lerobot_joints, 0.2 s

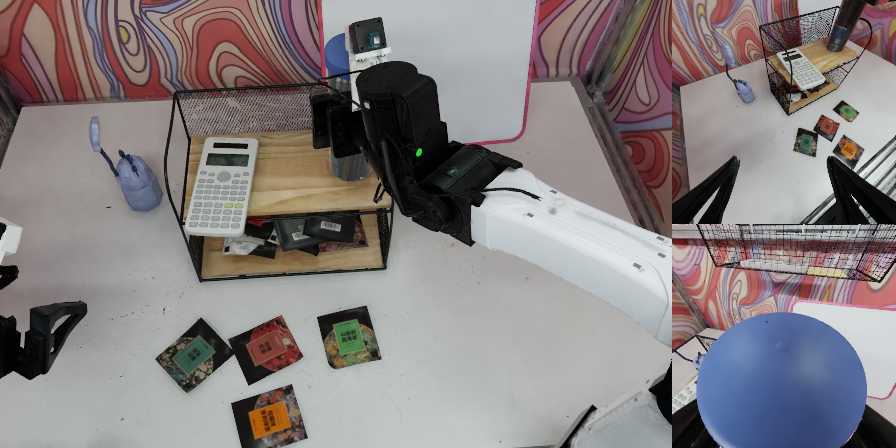R joints 41 88 74 -3 26 7, 411 -52 307, 94 22 -26, 23 -97 1, 84. L joints 44 46 60 -83 52 66, 185 296 252, 71 -41 -58, -51 -86 -1, 89. Camera -120 -1 790, 57 -3 -82, -6 -100 -1
{"right_j1.pos": 40.8, "right_j2.pos": 87.8, "right_j3.pos": 73.5, "right_j4.pos": -3.3, "right_j5.pos": 25.9, "right_j6.pos": 7.1, "right_grip.pos": 89, "left_j1.pos": 44.5, "left_j2.pos": 46.4, "left_j3.pos": 59.6, "left_j4.pos": -83.2, "left_j5.pos": 52.0, "left_j6.pos": 66.2, "left_grip.pos": 94}

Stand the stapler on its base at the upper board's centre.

{"right_j1.pos": 42.2, "right_j2.pos": 85.3, "right_j3.pos": 71.1, "right_j4.pos": -4.8, "right_j5.pos": 28.7, "right_j6.pos": 8.2, "right_grip.pos": 90, "left_j1.pos": 44.5, "left_j2.pos": 46.4, "left_j3.pos": 59.6, "left_j4.pos": -83.2, "left_j5.pos": 52.0, "left_j6.pos": 66.2, "left_grip.pos": 93}
